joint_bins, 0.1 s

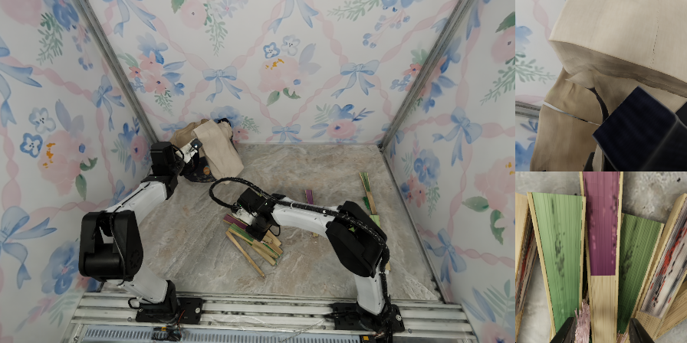R joints 53 115 81 -39 -2 -8, 260 44 46, 14 24 -96, 87 -49 0, 40. L joints 3 94 61 11 -2 53, 500 328 215, 92 6 -39, -27 -62 -74, 6. Camera -94 2 850, 62 4 -78, 3 -100 -3

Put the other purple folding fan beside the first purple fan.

128 128 126 131 128 128 107 128 128 128 128 128 128 0
